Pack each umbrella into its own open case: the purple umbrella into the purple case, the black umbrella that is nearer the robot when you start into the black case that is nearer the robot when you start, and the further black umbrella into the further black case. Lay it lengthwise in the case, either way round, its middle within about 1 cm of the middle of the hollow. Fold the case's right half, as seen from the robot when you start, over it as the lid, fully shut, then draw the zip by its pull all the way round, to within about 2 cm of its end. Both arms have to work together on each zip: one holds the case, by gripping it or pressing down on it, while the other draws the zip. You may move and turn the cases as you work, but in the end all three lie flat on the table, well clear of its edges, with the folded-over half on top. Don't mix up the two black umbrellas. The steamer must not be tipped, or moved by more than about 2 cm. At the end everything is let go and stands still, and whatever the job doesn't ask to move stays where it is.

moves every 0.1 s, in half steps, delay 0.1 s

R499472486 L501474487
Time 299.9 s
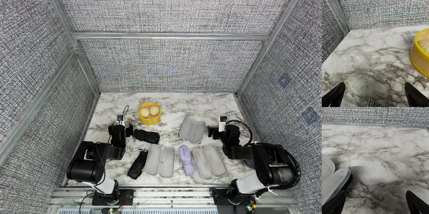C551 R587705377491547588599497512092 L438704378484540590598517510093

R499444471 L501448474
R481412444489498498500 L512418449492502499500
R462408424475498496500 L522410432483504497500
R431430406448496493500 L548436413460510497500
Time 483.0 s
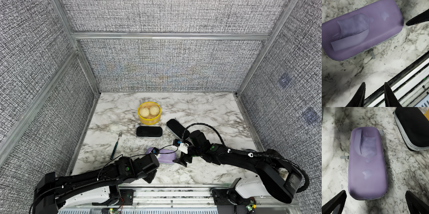C551 R517709331429569514519499598091 L490706304527593527586490449028

R475480483507484517500 L541498525495404516500
R480480483506484515500 L547498520493410515500
R485486479502486513500 L532496514498436507500
R486488478501486512500 L510494507503462500500
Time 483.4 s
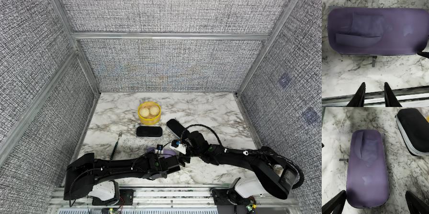C551 R516708331426566515517497598091 L499708308503596528600500490028

R489490478499488508500 L492488503506482498500
R492490486499490506500 L495488504506492498500
R494492492501494504500 L502488506506496495500
R498496497 L505488506506500495500
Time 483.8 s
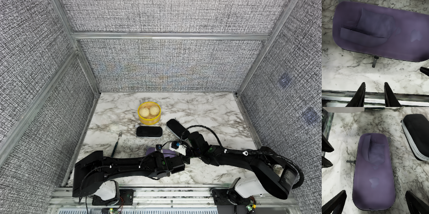C551 R514707329423563511512498599091 L498708308499596528600501499028

L506488505506500495500
L506488505
L505492504
L505496504
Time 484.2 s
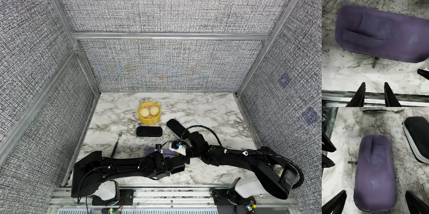C551 R514707329423562511511497599091 L498707308500595530600500499028

L504498502
L504498502
L506498501
L506498501
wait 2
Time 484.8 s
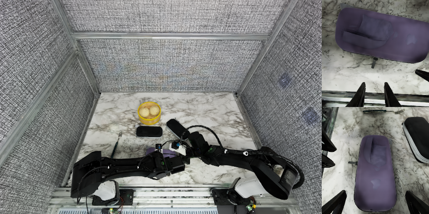C551 R514707329423562511511497599091 L499706309501595531600499499028

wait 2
R498512501499498498500 L493502498498512501500
R494524502499496498500 L486504495498524501500
R488536504 L486524501498522501500
R485542503 L485548503497516502500
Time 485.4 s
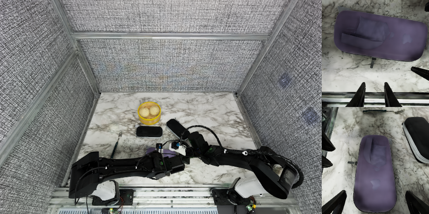C551 R514708329423563510511497599091 L499705309504595531600498494028

R486538501 L489562508495508506500
R488522501 L495550506495506504500
R492512503 L498546504495504504500
R495508504 L497544502494504502500
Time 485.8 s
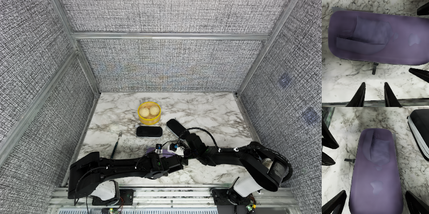C551 R512712329423563509509497600091 L498710310505595532599498490028

R497508502 L493546500494502505500
R498512501 L490546500492502506500
R500512500 L490544497492502506500
R500512500 L489542498494502505500
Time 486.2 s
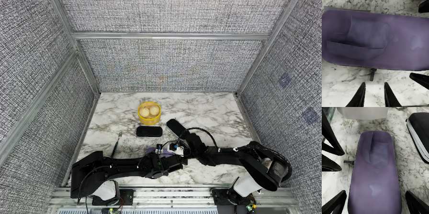C551 R512712329422562509509497600091 L498713312506594532599498489028

R500506500 L489542498494502505500
L488540497494502505500
L489534495492502506500
L488528491492502506500
